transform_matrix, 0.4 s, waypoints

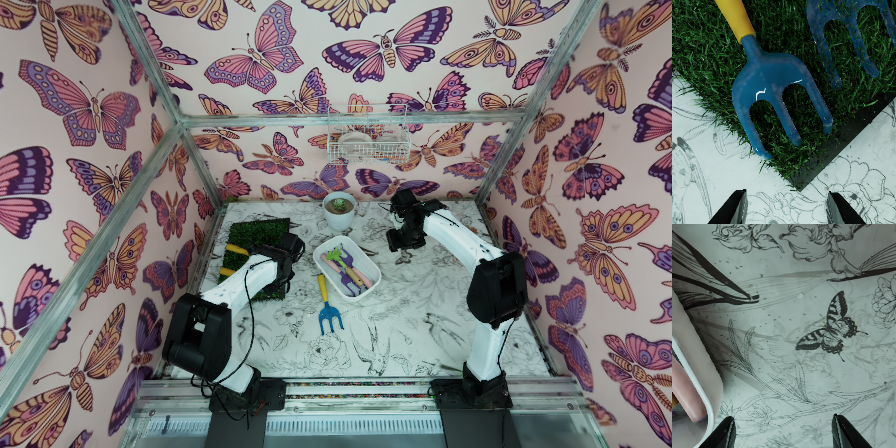R 406 -149 141, 25 6 -97, 22 -98 0, 53. L 298 267 103, 27 33 -90, 72 -70 -4, 43. Camera -121 56 905, 63 1 -77, -1 -100 -1
right matrix: 0.943 0.222 0.248 0.406 0.214 -0.975 0.061 -0.149 0.256 -0.004 -0.967 0.141; gripper: 0.053
left matrix: 0.643 0.717 0.271 0.298 0.636 -0.696 0.334 0.267 0.428 -0.043 -0.903 0.103; gripper: 0.043

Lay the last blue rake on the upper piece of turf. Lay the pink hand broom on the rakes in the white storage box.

right matrix: 0.955 -0.150 0.257 0.446 -0.145 -0.989 -0.036 -0.304 0.259 -0.003 -0.966 0.104; gripper: 0.054
left matrix: 0.631 0.436 0.641 0.265 0.383 -0.894 0.231 0.162 0.674 0.100 -0.732 0.078
